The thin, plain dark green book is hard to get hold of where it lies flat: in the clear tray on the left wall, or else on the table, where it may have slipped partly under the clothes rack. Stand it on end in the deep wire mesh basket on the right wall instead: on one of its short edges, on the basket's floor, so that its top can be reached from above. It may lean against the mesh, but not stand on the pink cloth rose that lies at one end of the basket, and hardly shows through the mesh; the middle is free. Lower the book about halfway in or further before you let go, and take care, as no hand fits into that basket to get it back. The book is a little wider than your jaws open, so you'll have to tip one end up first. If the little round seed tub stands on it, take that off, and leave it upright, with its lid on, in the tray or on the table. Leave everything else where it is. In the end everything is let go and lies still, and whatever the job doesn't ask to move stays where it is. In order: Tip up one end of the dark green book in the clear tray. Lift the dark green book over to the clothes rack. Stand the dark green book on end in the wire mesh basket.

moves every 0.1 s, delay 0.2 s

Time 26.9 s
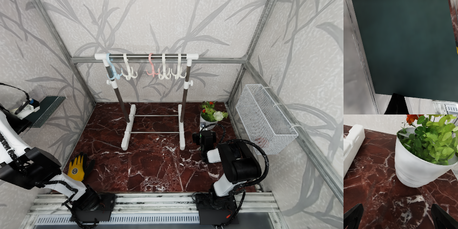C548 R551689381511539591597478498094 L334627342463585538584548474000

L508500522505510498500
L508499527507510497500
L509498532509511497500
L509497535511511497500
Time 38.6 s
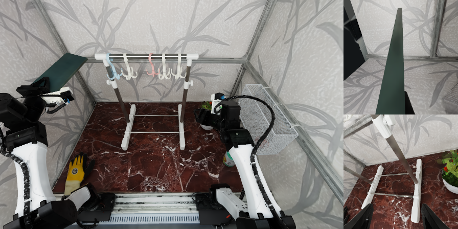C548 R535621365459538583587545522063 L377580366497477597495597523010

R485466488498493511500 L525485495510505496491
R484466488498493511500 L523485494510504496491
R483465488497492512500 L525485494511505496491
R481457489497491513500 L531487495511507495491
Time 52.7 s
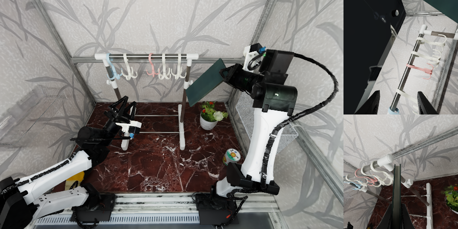C548 R552571370461523589581554522010 L456597356556444561542583538049

R532494482506507490491
R532493484506507489491
R531493486505506489491
R528493487505505489491
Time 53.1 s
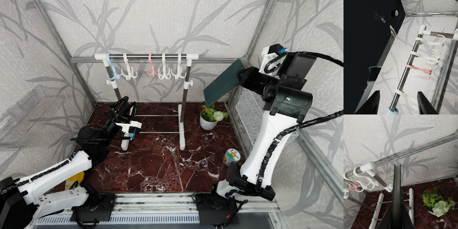C548 R566570366477522595590542512010 L456597356556444561542583537049

R530490489506506488491
R532491492506506488491
R530490494506505488491
R533488496507505487491
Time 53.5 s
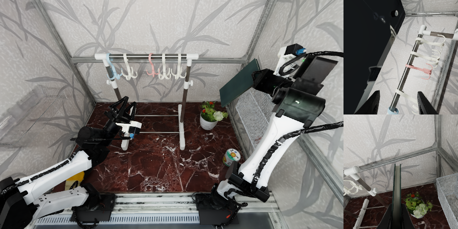C548 R578568362490520598595531503010 L456597356556444561542583537049

R535487498508505486491
R531486499507504486491
R534486500507505485491
R536486501507505484491
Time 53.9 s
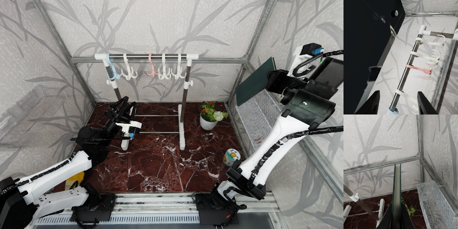C548 R590566359503515599598518495010 L456597356556444561542583537049

R531486501507504486491
R529489502505502489491
R527493503504500493491
R526496503503498496491
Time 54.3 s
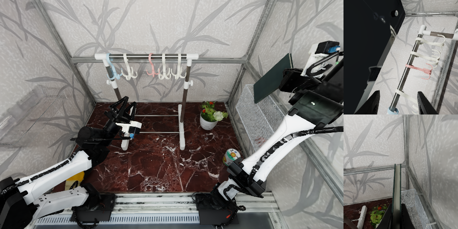C548 R601563358513509599599504487010 L456597356556444561542583537049

R525496502502498497491
R512493501502497498491
R501493500502496498491
R493504500500496500491
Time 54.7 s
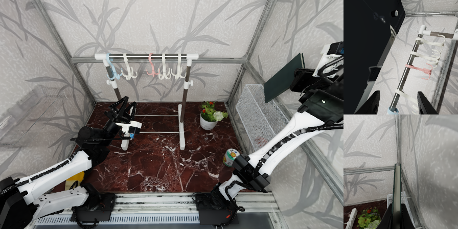C548 R611564359515507599599500485010 L456597356556444561542583537049

R491513500498497501491
R493527503493498502491
R493534504490498501491
R492524502493498500491
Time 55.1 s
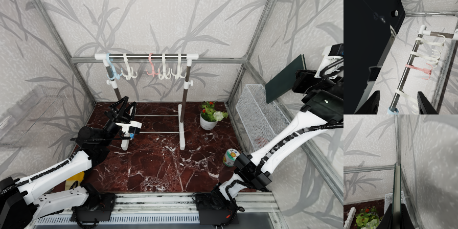C548 R613566360513509599599500486010 L456597356556444561542583537049

R494531502491499502491
R494535502489500502491
R493532502490500502491
R493537502489499503491
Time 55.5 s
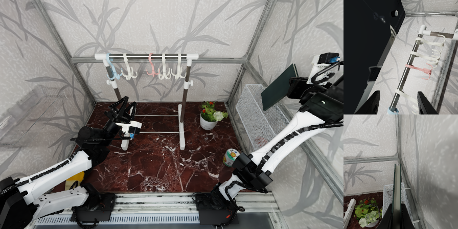C548 R614576362512518598599500488010 L456597356556444561542583537049

R494541502489500503491
R494538501490499502491
R493539502491499502491
R494536501492499501491
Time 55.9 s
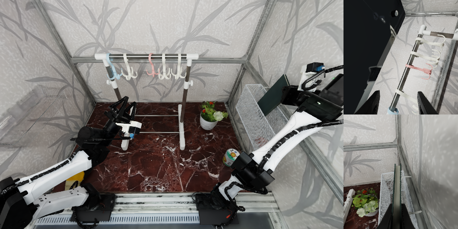C548 R614588364511529595599501488010 L456597356556444561542583537049

R493534501493499501491
R494519501496499499491
R495513501498500499491
R494510501499500498491
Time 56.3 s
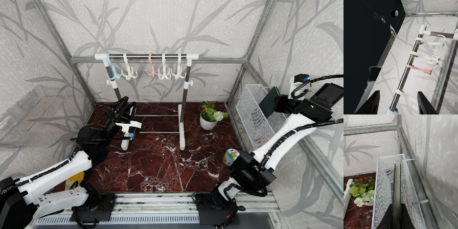C548 R614601365509540591599504488010 L456597356556444561542583537049

R493512501498499499491
R493510501
R494507501499499500491
R494507500
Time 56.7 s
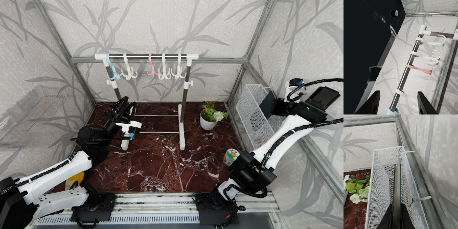C548 R615606366510544589599503488010 L456597356556444561542583537049

R493506500
R492507501499499500491
R492505501
R492502500
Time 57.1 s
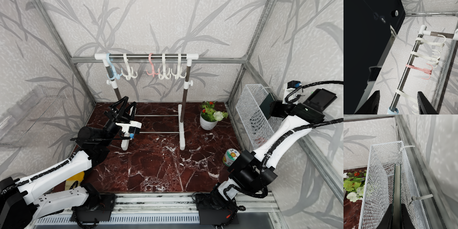C548 R615610366510546588599503488010 L456597356556444561542583537049

R492501499
R492500499
R492500499
R493500499
